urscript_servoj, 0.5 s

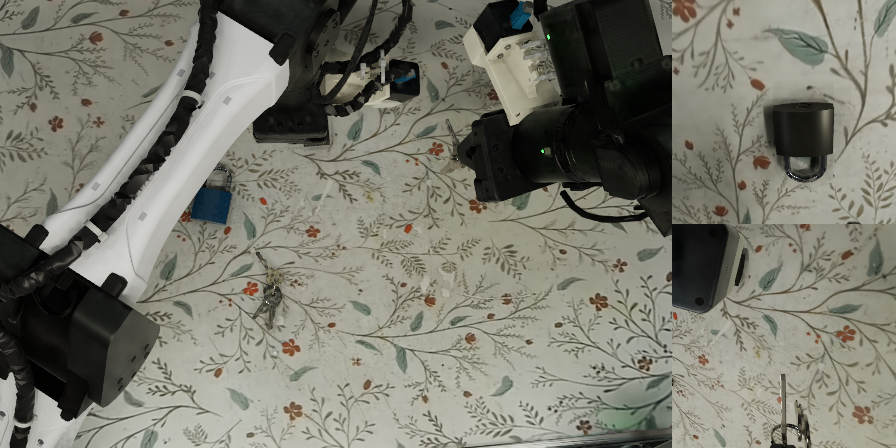R joints 17 90 71 -50 -18 8, 320 -146 139, 22 40 -89, 26 -90 -34, 1. L joints -36 143 139 -81 -1 57, 401 9 68, 6 -2 -100, -100 6 -7, 57. Camera 164 8 760, 16 -4 -99, -9 -100 3
servoj([0.3008, 1.5628, 1.2345, -0.8729, -0.3077, 0.1457]) # right
rq_move(252) # right
servoj([-0.6345, 2.5042, 2.4189, -1.4164, -0.0230, 0.9909]) # left
rq_move(99) # left

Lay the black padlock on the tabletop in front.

rq_move(255) # right
servoj([-0.6275, 2.5313, 2.4153, -1.4644, 0.0030, 0.9961]) # left
rq_move(98) # left
